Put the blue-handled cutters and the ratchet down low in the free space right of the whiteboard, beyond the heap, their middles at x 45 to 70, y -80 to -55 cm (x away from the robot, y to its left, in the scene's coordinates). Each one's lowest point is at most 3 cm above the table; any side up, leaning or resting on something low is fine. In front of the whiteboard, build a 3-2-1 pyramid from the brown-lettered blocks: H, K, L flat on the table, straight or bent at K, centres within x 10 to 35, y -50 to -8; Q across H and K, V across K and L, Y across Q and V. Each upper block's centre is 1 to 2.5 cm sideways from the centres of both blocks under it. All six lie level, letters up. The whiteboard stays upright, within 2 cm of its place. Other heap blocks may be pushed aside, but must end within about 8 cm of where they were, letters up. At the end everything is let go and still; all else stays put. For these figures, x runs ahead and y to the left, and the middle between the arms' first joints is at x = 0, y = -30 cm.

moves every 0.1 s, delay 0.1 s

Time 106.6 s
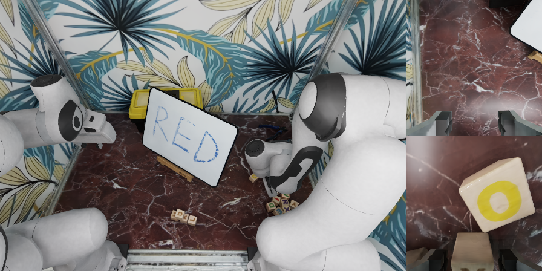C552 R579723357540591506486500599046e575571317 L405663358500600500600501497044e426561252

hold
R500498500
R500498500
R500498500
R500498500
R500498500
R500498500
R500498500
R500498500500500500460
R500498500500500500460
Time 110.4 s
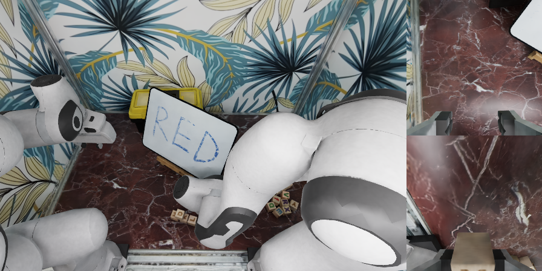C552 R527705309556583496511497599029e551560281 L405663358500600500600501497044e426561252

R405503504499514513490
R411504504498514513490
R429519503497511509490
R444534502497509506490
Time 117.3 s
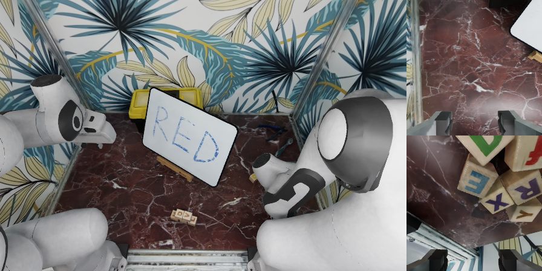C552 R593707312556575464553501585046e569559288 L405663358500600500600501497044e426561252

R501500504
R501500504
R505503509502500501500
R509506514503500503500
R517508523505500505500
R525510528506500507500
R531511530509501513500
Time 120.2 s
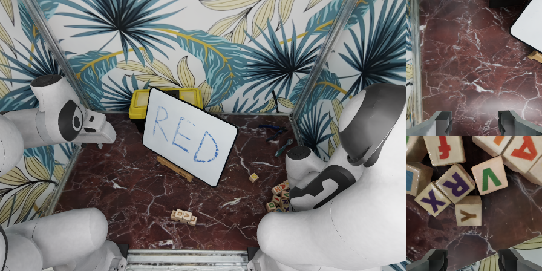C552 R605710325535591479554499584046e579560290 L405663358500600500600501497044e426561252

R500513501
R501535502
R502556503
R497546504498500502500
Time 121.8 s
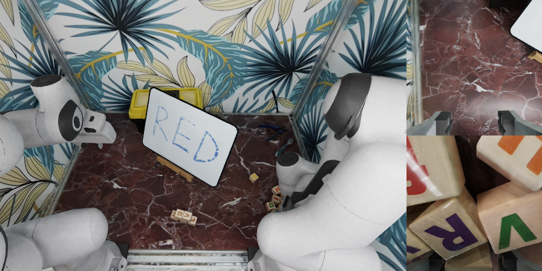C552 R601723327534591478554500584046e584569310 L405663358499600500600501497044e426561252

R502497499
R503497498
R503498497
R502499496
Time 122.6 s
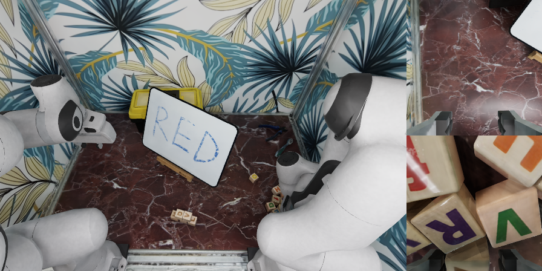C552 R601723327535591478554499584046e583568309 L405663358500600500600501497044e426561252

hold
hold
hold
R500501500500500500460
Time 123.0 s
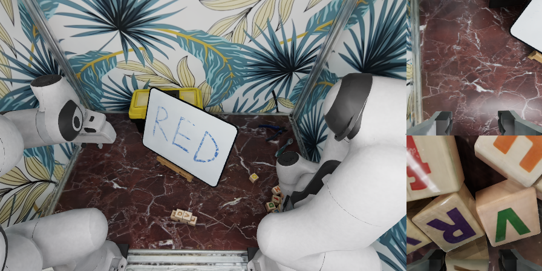C552 R601722327535591479554499584046e583568309 L405663358500600500600501497044e426561252

R500501500500500500460
R500501500500500500469
R500501500500500500471
R500501500500500500471
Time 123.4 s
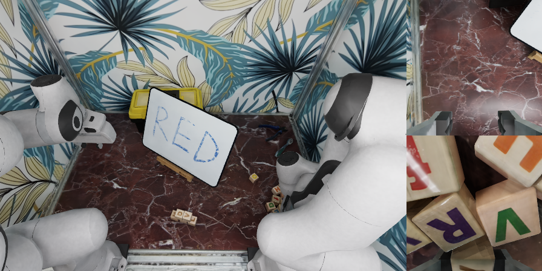C552 R601722327535591479554499584029e583568309 L405663358500600500600501497044e426561252

R500501500500500500471
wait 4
R499489500
R498477500
R497455497
R496436495
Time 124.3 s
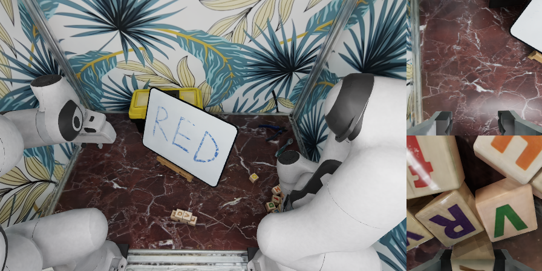C552 R601721327534591477554501584030e582566305 L405663358500600500600501497044e426561252

R489445509499499502490
R482461523497499503490
R478483534494499505490
R478499540491499505490
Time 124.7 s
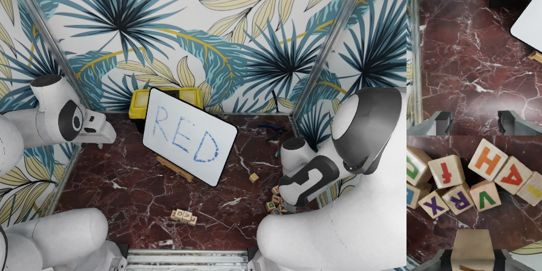C552 R599707330532591475555504583030e575559289 L405663358500600500600501497044e426561252

R459487528490500505490
R440470516490500505490
R424459496493499503490
R417450482498498501490
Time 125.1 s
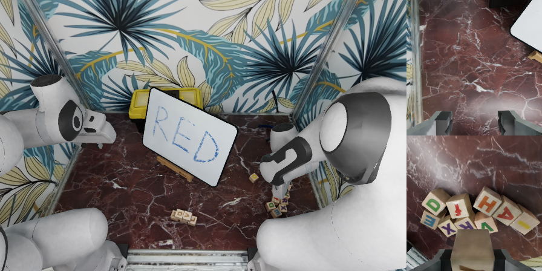C552 R586703337526590465556515581030e570559288 L405663358500600500600501497044e426561252

R419447471
R423448463
R423452462504500499490
R420457464504501499490
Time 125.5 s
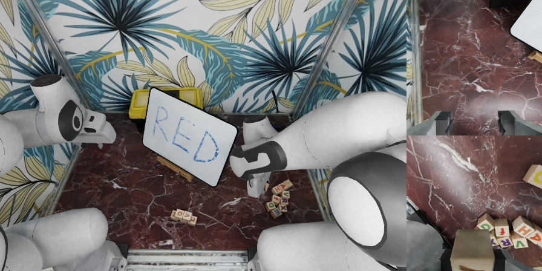C552 R560689330526589462554520582030e565557270 L405663358500600500600501497044e426561252

R415471469505500498490
R412483474505498498490
R409500480506494497490
R407513484507492496490
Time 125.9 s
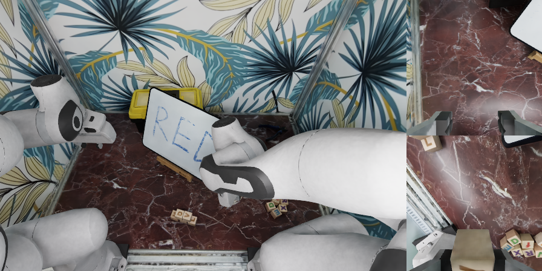C552 R534681321527591467550516585030e566559257 L405663358500600500600501497044e426561252

R406531490507490496490
R405546494506489496490
R407551497505489496490
R407551498504489496490
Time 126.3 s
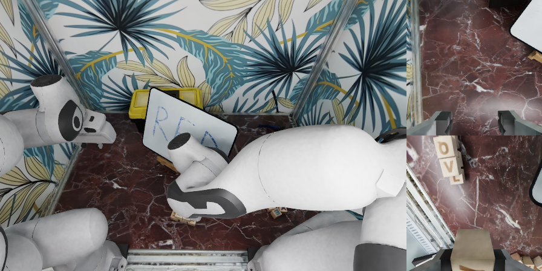C552 R507687316536592483537503593030e557559270 L405663358500600500600501497044e426561252

R421548500502492498490
R435546501501494499490
R456546503
R471546505
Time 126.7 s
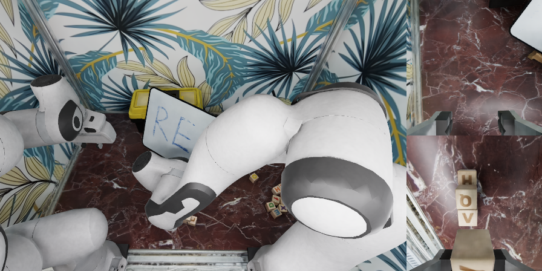C552 R490698315540591489527499596030e545562289 L405663358500600500600501497044e426561252

R487532503
R498518500
R499507501
R497502502503502502490
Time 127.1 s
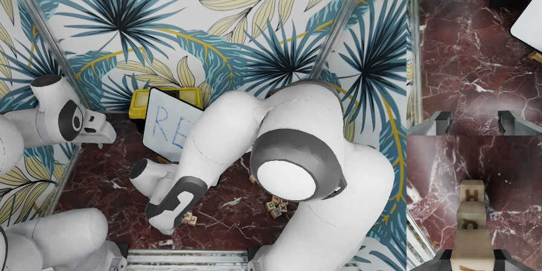C552 R488706314541590487527501596030e539567299 L405663358500600500600501497044e426561252

R497501503503502502490
R497501503503502502490
R497501503503501502490
R497501503503501502490
R497501503503501502490
R499501502
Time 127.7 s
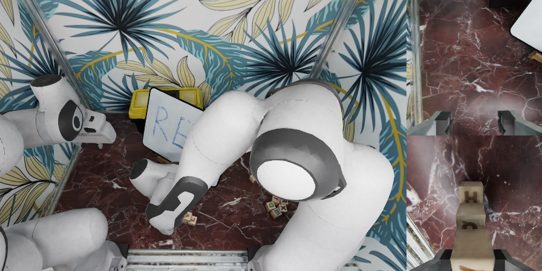C552 R487706314540591488528500596030e539567299 L405663358500600500600501497044e426561252

hold
hold
hold
hold
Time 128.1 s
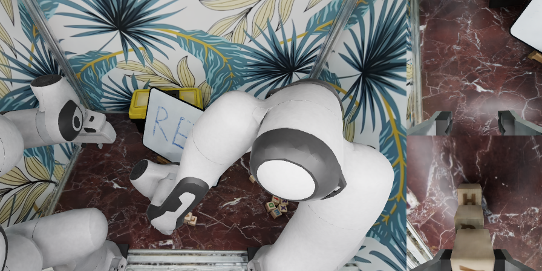C552 R487707315539591489528499596030e539567299 L405663358500600500600501497044e426561252

hold
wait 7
R503501499
R506502498
R506502498
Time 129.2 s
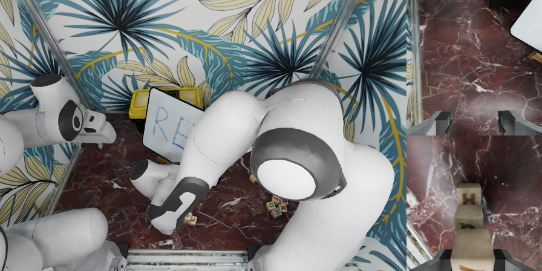C552 R487707315539591489528499596030e539567299 L405663358500600500600501497044e426561252

R504501499
hold
hold
hold
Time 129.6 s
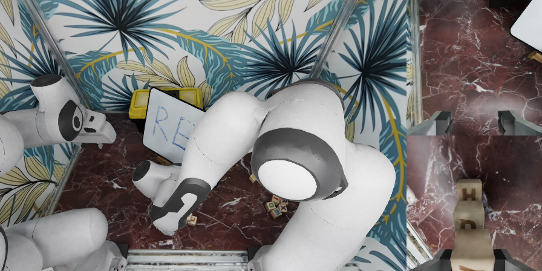C552 R489707314539591489528499596030e540567299 L405663358500600500600501497044e426561252

hold
R500500500500500500518
R500500500499500500518
R500500500499500500517
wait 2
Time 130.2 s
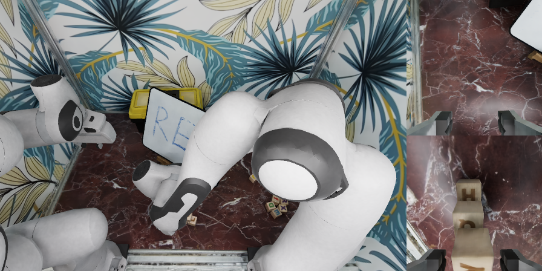C552 R489707314539591489529499596045e540567299 L405663358500600500600501497044e426561252

hold
R500489499
R500478498
R506460499
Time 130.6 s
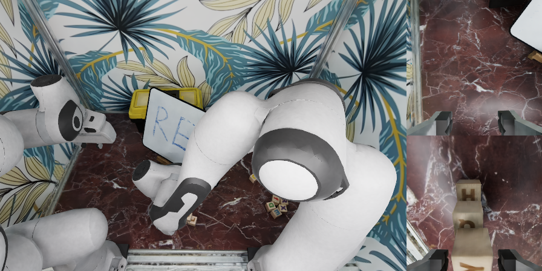C552 R488706314539592489529499596045e540566297 L405663358500600500600501497044e426561252

R514444500
R513453501501501499500
R509469501502503500500
R528471507504511502500
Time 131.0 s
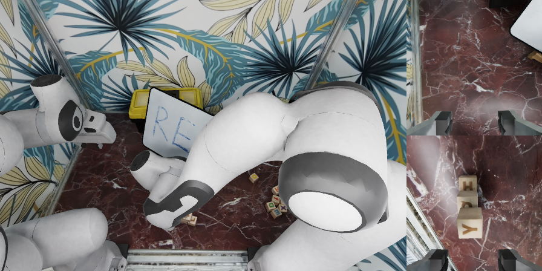C552 R489695315538592489530499595045e546562287 L405663358500600500600501497044e426561252

R549468513504519504500
R571461522506527507500
R584455528509530509500
R587454530511532510500
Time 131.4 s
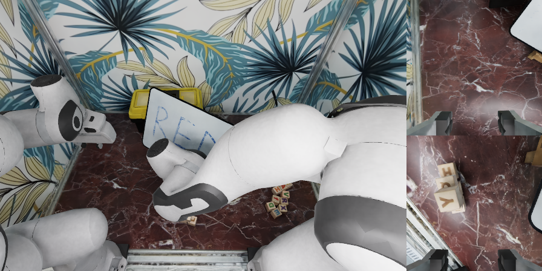C552 R502688320532594486549496587045e554559273 L405663358500600500600501497044e426561252

R586455528511533511500
R582457527511533512500
R579459526511533512500
R578460528510533513500
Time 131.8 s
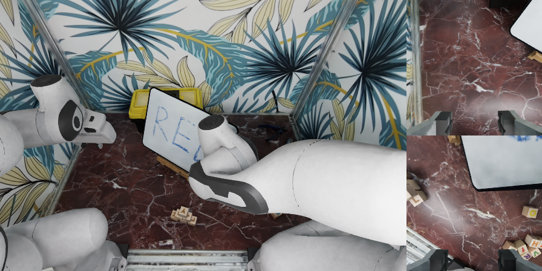C552 R527676331520597489576492564045e566561250 L405663358500600500600501497044e426561252

R578461529510533513500
R571464532508530512500
R564466535507526510500
R545476526504519507500
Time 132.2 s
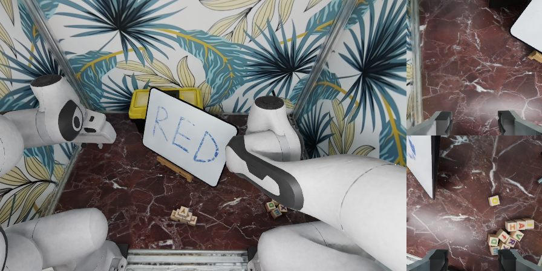C552 R551665342505600497594496533045e567566236 L405663358500600500600501497044e426561252

R528484519502513505500
R512491511501506503500
R503495507500502502500
R499496505
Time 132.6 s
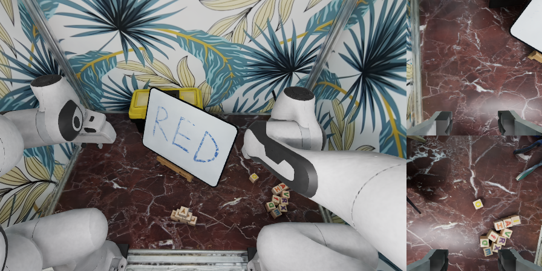C552 R561661346501600500598499519045e564567234 L405663358500600500600501497044e426561252

R498496505
R498496505
R498496505
R498497504
R498498503
R498500502
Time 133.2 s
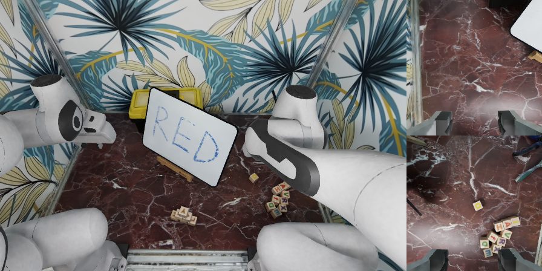C552 R561660347500600501598500518045e565567234 L405663358500600500600501497044e426561252

R498501501
hold
hold
hold
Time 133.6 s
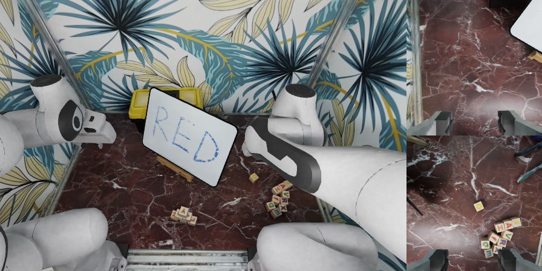C552 R560660348500600500598500519045e566566235 L405663358500600500600501497044e426561252

hold
hold
hold
hold
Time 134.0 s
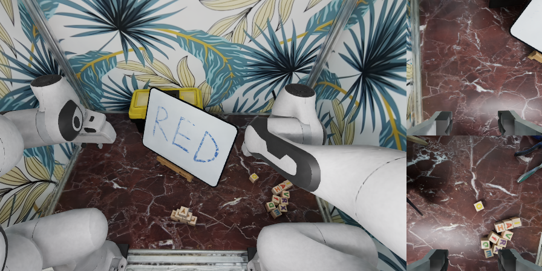C552 R560660348500600500598500519045e566566236 L405663358500600500600501497044e426561252

hold
hold
hold
hold
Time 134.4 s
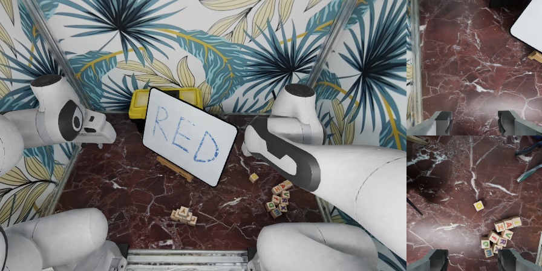C552 R560660348500600500598500519045e566566236 L405663358500600500600501497044e426561252

hold
hold
hold
hold
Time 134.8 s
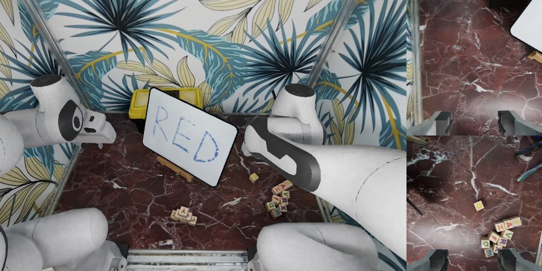C552 R560660348500600500598500519045e566566236 L405663358500600500600501497044e426561252

hold
hold
hold
hold
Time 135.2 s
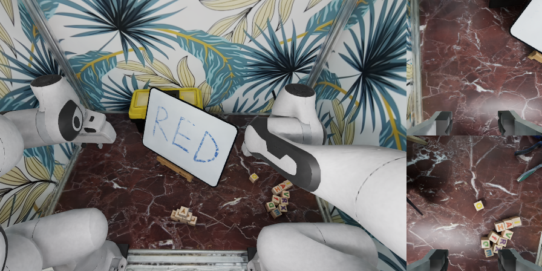C552 R560660348500600500598500519045e566566236 L405663358500600500600501497044e426561252

done
